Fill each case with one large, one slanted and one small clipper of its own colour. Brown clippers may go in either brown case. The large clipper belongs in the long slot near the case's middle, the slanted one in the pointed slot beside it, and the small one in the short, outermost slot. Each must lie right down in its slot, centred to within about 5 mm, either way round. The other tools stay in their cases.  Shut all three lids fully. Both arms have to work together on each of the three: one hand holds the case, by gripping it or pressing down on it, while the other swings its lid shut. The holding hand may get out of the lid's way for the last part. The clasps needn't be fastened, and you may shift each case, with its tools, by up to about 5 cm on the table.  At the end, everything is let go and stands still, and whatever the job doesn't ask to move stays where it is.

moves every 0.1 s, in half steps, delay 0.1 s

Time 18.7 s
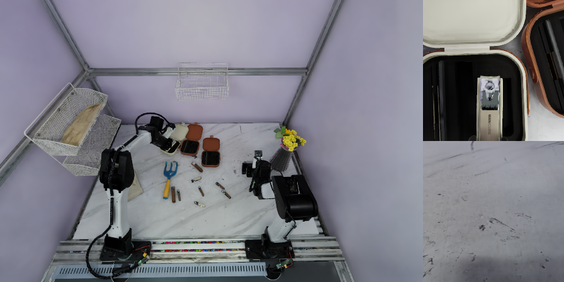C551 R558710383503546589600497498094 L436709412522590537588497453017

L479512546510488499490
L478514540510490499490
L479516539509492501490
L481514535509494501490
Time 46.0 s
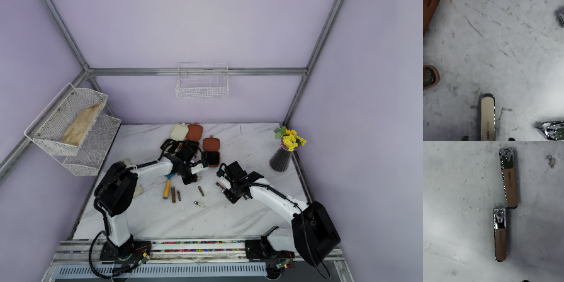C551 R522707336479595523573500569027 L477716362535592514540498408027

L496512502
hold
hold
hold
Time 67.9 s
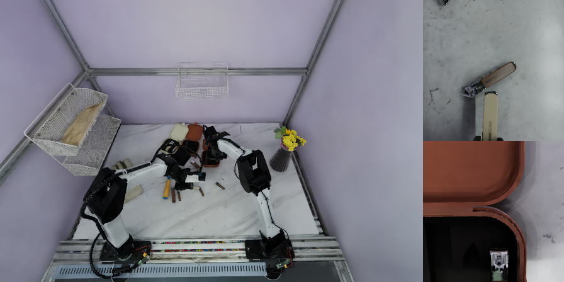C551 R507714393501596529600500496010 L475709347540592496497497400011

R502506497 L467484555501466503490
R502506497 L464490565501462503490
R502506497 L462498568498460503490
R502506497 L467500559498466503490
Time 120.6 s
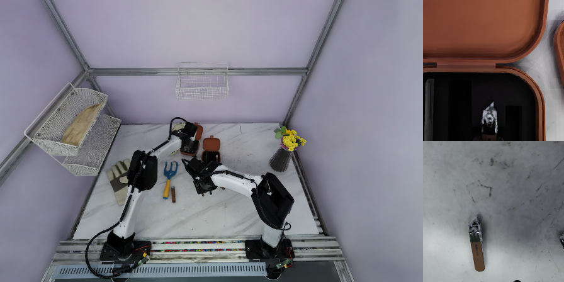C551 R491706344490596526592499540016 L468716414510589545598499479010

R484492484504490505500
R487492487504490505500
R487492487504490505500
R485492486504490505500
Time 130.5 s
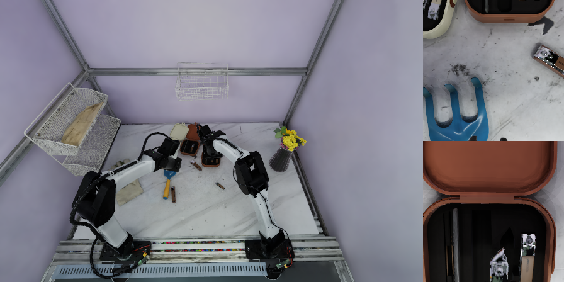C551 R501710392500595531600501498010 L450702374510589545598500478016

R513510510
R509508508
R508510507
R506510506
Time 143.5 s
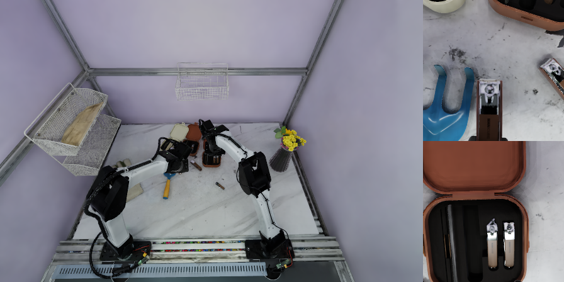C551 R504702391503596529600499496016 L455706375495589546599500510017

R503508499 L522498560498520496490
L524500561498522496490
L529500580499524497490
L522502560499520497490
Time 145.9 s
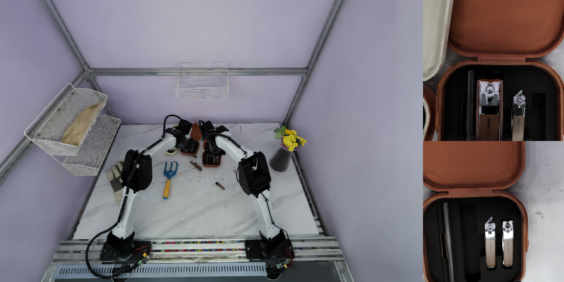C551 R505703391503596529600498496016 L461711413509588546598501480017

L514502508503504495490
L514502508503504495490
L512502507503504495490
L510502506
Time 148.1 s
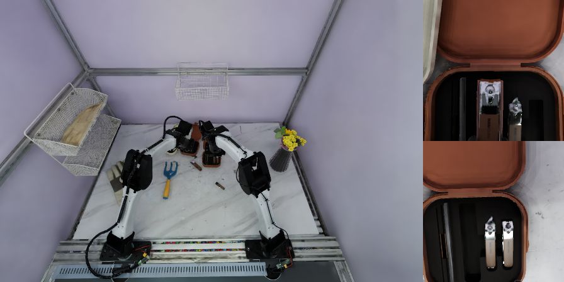C551 R504703391503596529600498496016 L462713414512588547598498478017

hold
hold
hold
hold
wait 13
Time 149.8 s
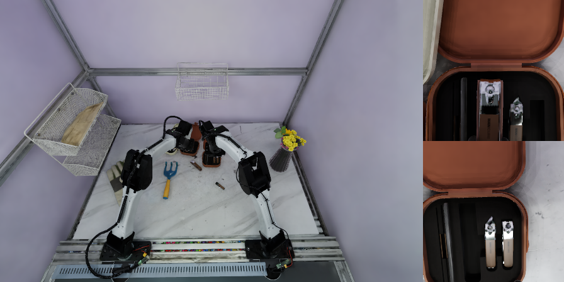C551 R504703391503596529600498496016 L462713414512587547598498478017

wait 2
L499502497
hold
L499506497497498501490
L499508497
L499512497
L499516497
L499518497497498501490
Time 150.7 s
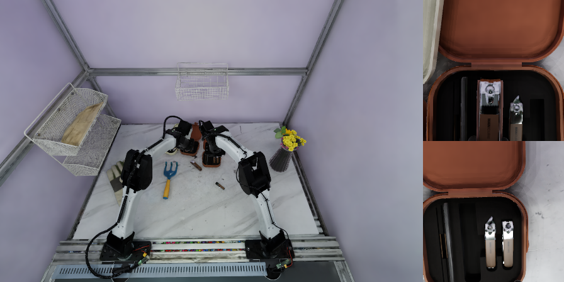C551 R504703391503596529600498496016 L462713414512588547598498478017

L499520497
L499520497
L499518497
L499516497
L501514498
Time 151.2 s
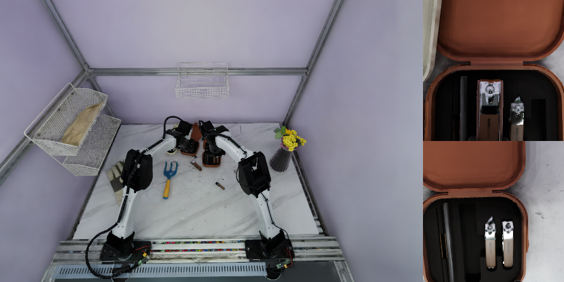C551 R504703391503596529600498496016 L462714414512588546598499478017

L498514499
L500512500
L500506500
hold
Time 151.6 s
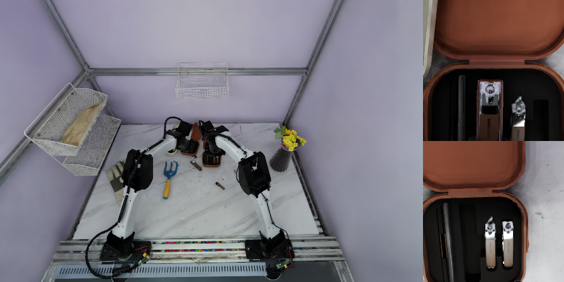C551 R504703391503596529600498496016 L462715414511588545598499478017

hold
hold
hold
hold
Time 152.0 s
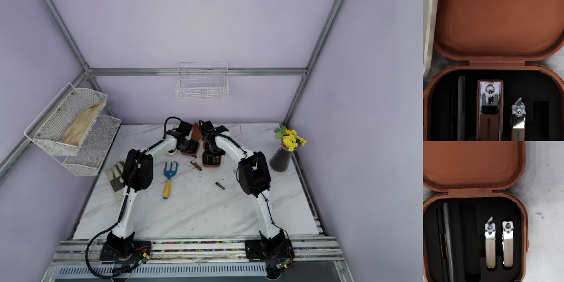C551 R504703391503596529600498496016 L462715414511588546598498479017

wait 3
R500498500500500500514 L500500500499500502514
R498500499500500500514 L500500500499500502507
R500500500500500500509 L500500500499502502505
hold
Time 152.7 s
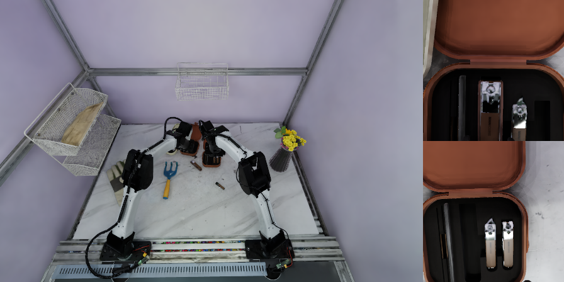C551 R504703391503596529600498496029 L462715414511588546598499479025

hold
hold
hold
R498498496500496500500 L501496498
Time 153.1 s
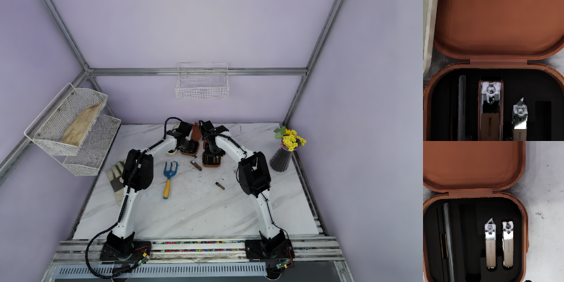C551 R504703391503596529600498496030 L462716414511588545598499479024

R492496493500492500500 L501496498
R487494487500482500500 L500488500
R481490481500474500500 L500482500
R469488470499462502500 L498466499
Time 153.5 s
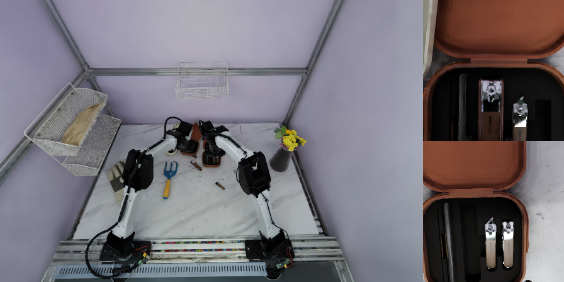C551 R504703391503596529600497498030 L462715414511589545598499479024

R458482461498452503500 L499456495
R452476455499444506500 L490442482
R449466458502440508500 L483430474501500498500
R449464458504438509500 L469424454
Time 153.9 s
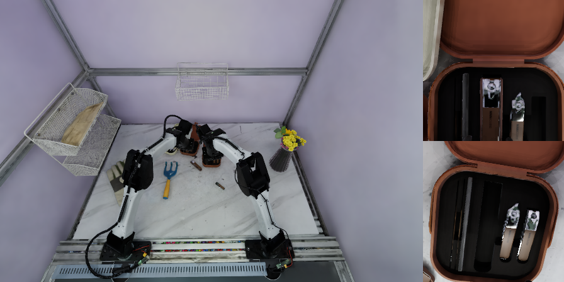C551 R500705386499597525598496517030 L462713413510589543598499479024

R446470458505438510500 L458414438505496499500
R450478459505440510500 L448422427507496497500
R452484460505442510500 L446436430509494496500
R458484468505452510500 L453454446509494496500
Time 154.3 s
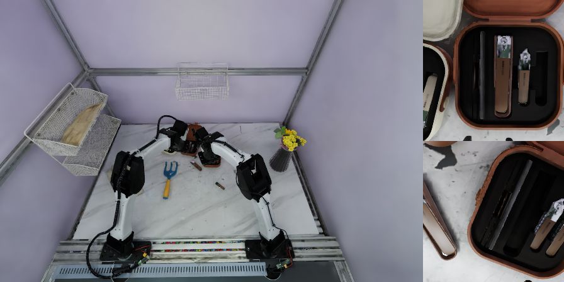C551 R494705381492597524591497542030 L456705402509591541598500480024

R462482475505458510500 L455466450510494495500
R463482476507460511500 L455472447512494496500
R466482475507464511500 L454476444510494495500
R470482475505468510500 L459470452512494496500
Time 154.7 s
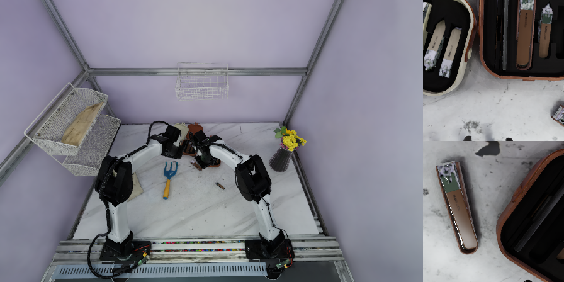C551 R490708378487597522582498558030 L448705391507591540598500482024

R474478482505474510500 L465468465515494495500
R476476486505478510500 L471474471513496494500
R480476486505480510500 L473480475512496496500
R481476484504484509500 L481480484512496496500
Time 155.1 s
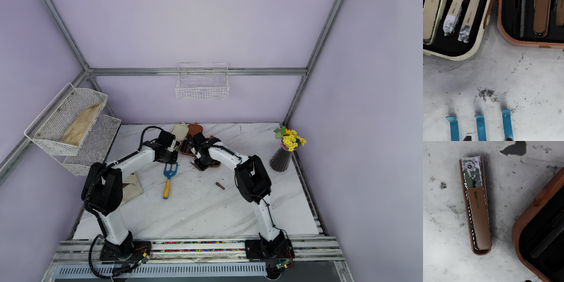C551 R488709376484596521576498565030 L443704384507591542599500484024

R483474485504486509500 L485480486509498496500
R485472486504488509500 L487480487509498496500
R487472487504490509500 L485480486509496496500
R488472486504490509500 L484482484509496496500
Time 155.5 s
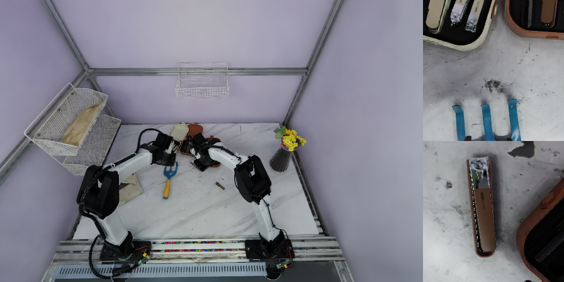C551 R488710376484596521574498567030 L441704381507590542599500485024

R488472486504490509500 L485482486509498496500
R487474490502492508500 L486482489509498496500
R489482496501494505500 L488482493509498496500
R495496497 L490482494509498496500
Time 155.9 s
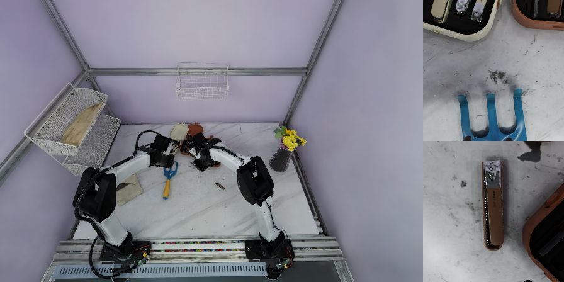C551 R487706374479595522572499570030 L439704379507590542599500486024

L493482496509498496500
L495482497508498498500
L494480499508498498500
L494480499508498498500
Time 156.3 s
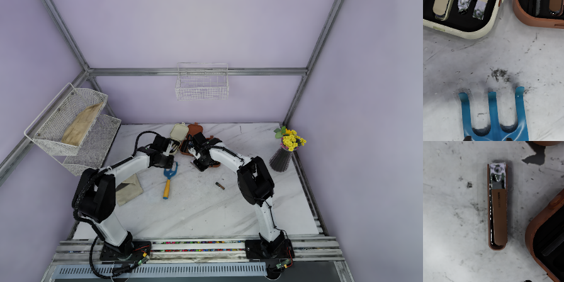C551 R486706374478595521571500571030 L439705379507590543599500486024

L494480499509498496500
L496484500507498497500
L497490501
hold
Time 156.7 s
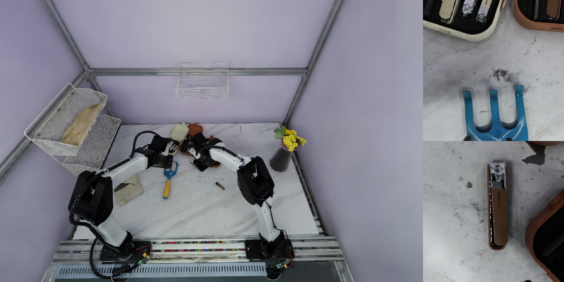C551 R486706374478595521571500571030 L438702378507589546599499486024

hold
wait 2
R496506507500502500505
R491510511500502500505
R479520523
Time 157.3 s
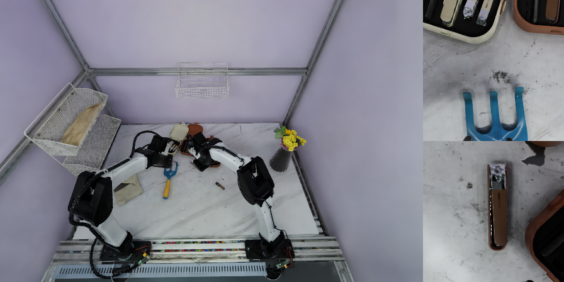C551 R486705374478595522571500571033 L438702379508588546599499486024

R470536531
R467552532496502495500
R474556524494504494500
R481550516494504494500
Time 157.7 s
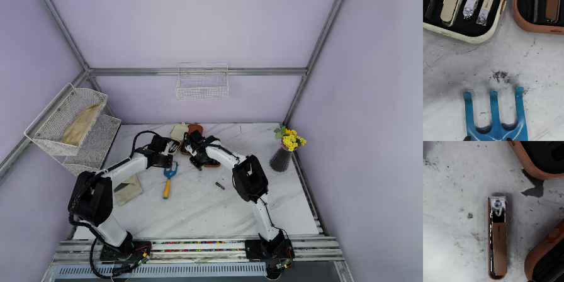C551 R480707380476594523570500571034 L438702379508588546599499486024

R491536511496506495500
R497532510497506498500
R499534509497506498500
R498538508498504496500
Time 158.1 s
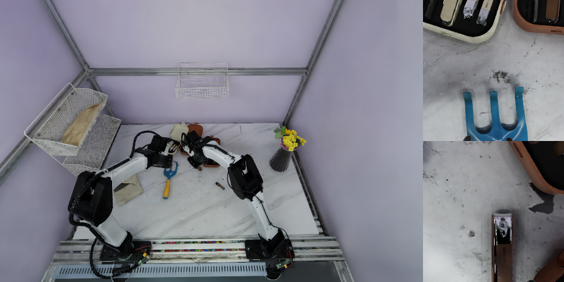C551 R478710381477595523570500571034 L438702379508588546599499486024

R496540511498504496500
R497534510
R497532510
R498534508
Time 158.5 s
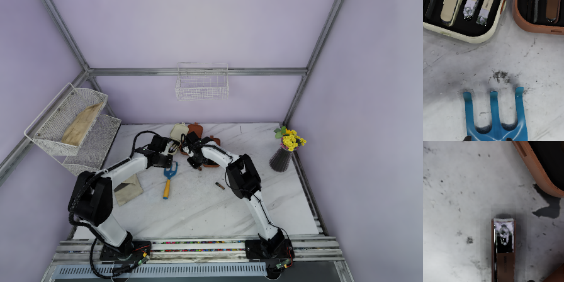C551 R477713382478595521570500571034 L438702379508588546599499486024

R499532509
R500532507
R501532505
R502532504
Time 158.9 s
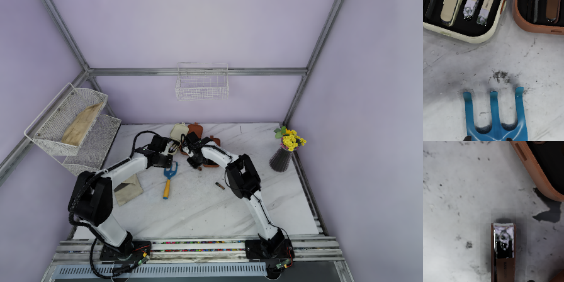C551 R477714382477595522570500571034 L438702379508588546599499486024

R502532504
R502530504498504496500
R503530502498504496500
R503530502498504496500
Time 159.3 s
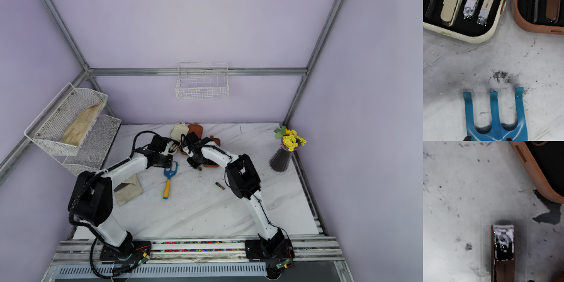C551 R477714383477595522570500571034 L438702379508588546599499486024

R503524502
R502514501
R502506501
hold
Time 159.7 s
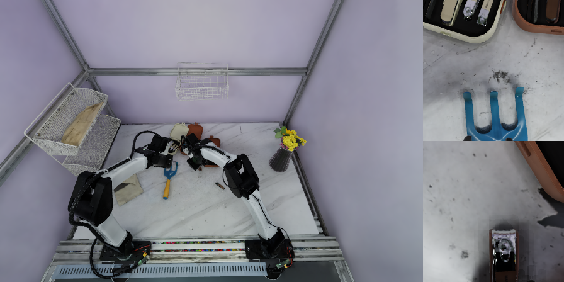C551 R476717383478595521571500570034 L438702379508588546599499486024

hold
R503502499
R502502497
R502502497
R502502497
R502502497
R502502497
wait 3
R501500498500500500465
R501500498500500500465
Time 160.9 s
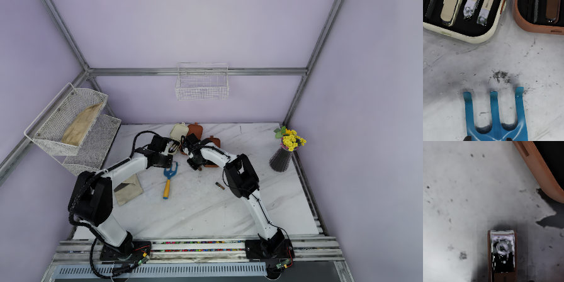C551 R477717383479595522571500570025 L438702379508588546599499486024

R500500500500500500484
R500500500499500502484
R500500500499500502484
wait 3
R502498501
R503494499
R503490499
R504478500500504500490
R508468502500508500490
R515454507498516499490
R522442511498524499490
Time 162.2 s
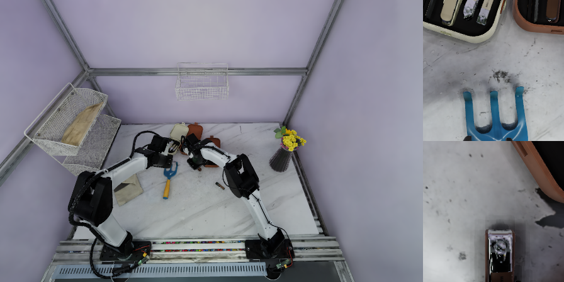C551 R477717383479595521572500569016 L438702379507588546599499486024

R528436519500534500490
R532436528503542499490
R540442534504550500490
R545446538506556501490
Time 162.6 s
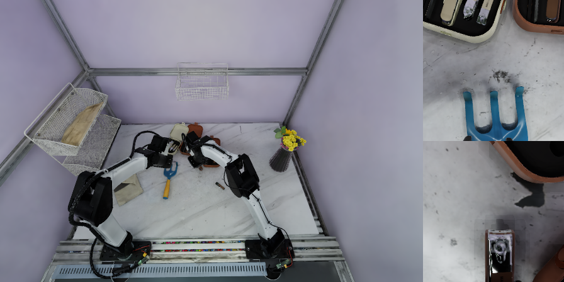C551 R480714383484596521581501558016 L438702379507588546599499486024

R548458536506558501490
R547458538507560500490
R545460541511560502490
R546462544513558501490
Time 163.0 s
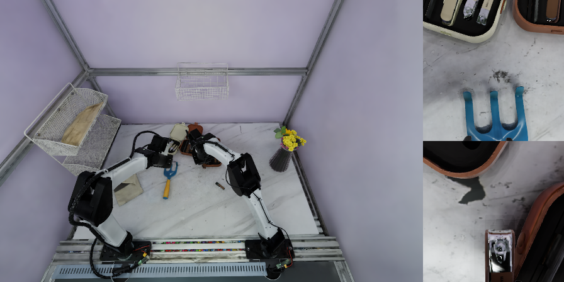C551 R486712386491597523594500535016 L438702379507588546599499486024

R535470535511544502490
R533474531509538501490
R528478526509534501490
R524480526510530499490
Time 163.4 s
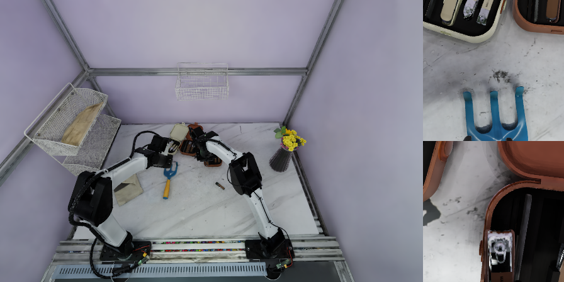C551 R491712389497596526599499514016 L438702379507588546599499486024

R523482528510526499490
R522486525510522499490
R522490525509520501490
R519490523507516500490
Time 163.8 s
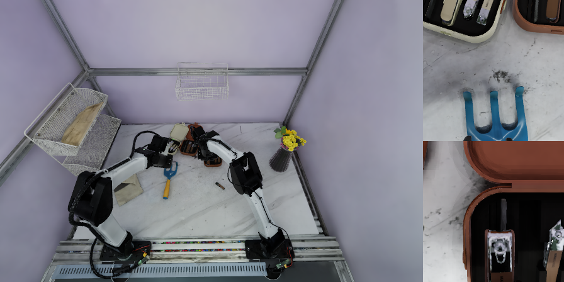C551 R494711391500596528600499503016 L438702379507588546599499486024

R515492521507512500490
R514494520507510500490
R512496519507506500490
R512498519508506498490
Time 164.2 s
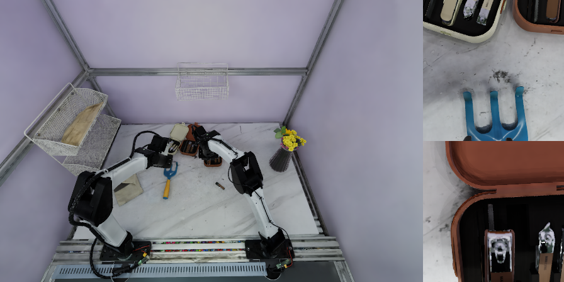C551 R495712392501596528600499498016 L438702379507588546599499486024

R510494518508504498490
R508490519507504500490
R509490517505504499490
R509490517505504499490
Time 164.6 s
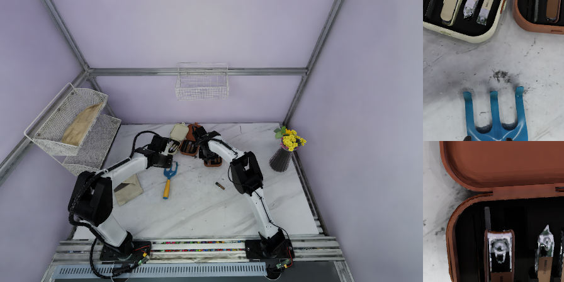C551 R496713392501596528600499498016 L438702379507588546599499486024

R509490517505504499490
R507488516505504499490
R505490515505502499490
R498490511
R495494504
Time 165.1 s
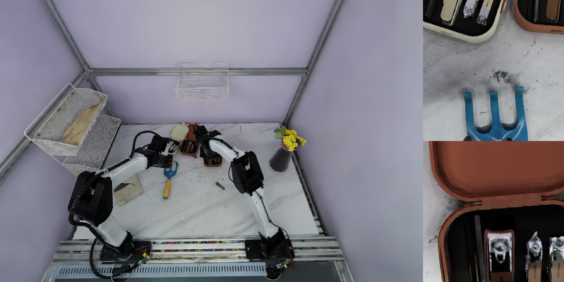C551 R497712394503595530600498496016 L438702379507588546599499486024

R495498501
R497502498
R498504496
hold
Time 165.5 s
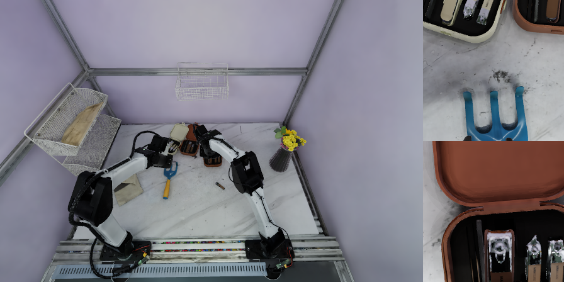C551 R497711394503595531600499496016 L438702379507588546599499486024

hold
R503502499500496500490
R506504501500494500490
R509506501500490500490
R510508499500488500490
R509506501499488502490
R507500504501490503490
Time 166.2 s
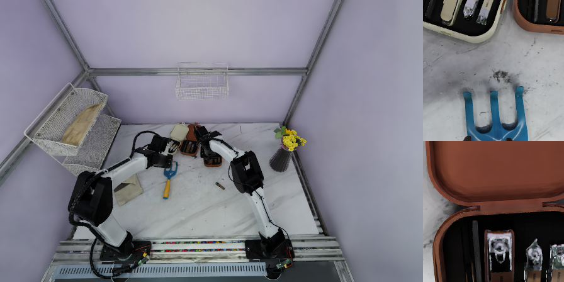C551 R498714394503595530600497499016 L438702379507588546599499486024

R501494503501492505490
R501494498500494504490
R501494498
R501494498
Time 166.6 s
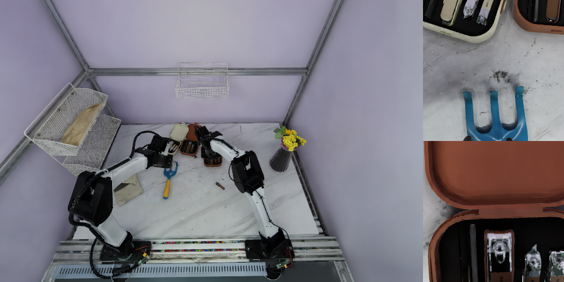C551 R499714395502595531600497501016 L438702379507588546599499486024

R501494498
R501494498
R501494498
R501494498
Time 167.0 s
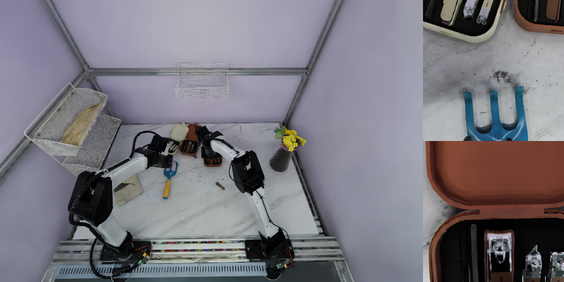C551 R499714395501595531600498502016 L438702379507588546599499486024

R502494497
R502494497
R502494497
R502494497
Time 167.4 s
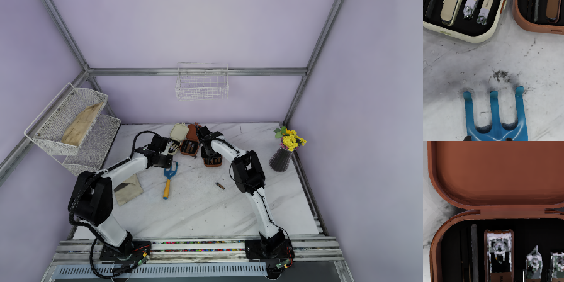C551 R499714395500595531600499503017 L438702379507589546599499486024

R502494497
R502494497
R501494498
R501494498
R501494498
R500494500
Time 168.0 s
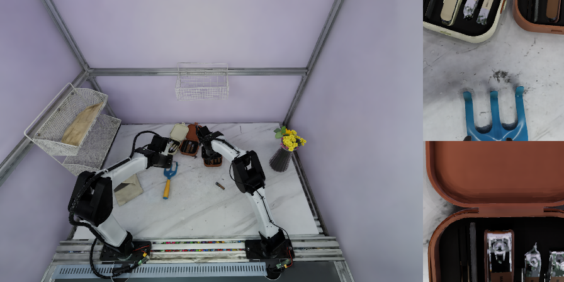C551 R499714394500595530600499503017 L438702379507589546599499486024

R499494502
R498496503
R498496503
R498496503
R498496503
R498496503
R498496503
R498494503
R498492503
R498488503
R498486503503500502490
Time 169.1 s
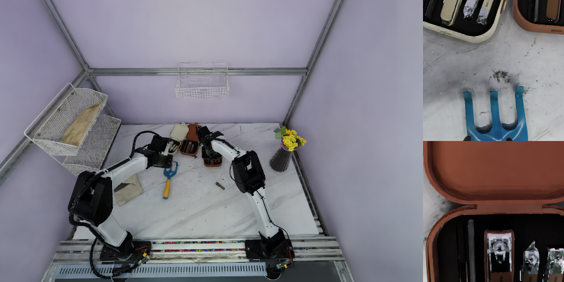C551 R499714394501596530600499503017 L438702379507589546599499486024

R498486503
R498486503
R498492503
hold
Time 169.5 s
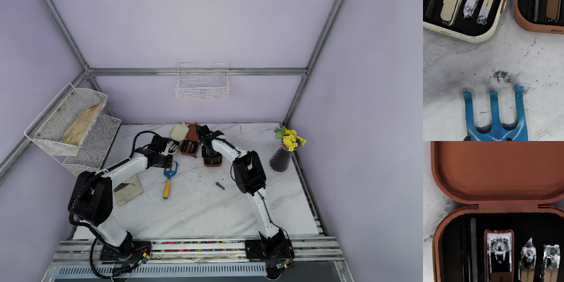C551 R499712394500595531600499503017 L438702379507589546599499486024

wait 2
R499504502
R501506503
R500508504
R501510505
R501510505
R501512505
R500512504
R500512504
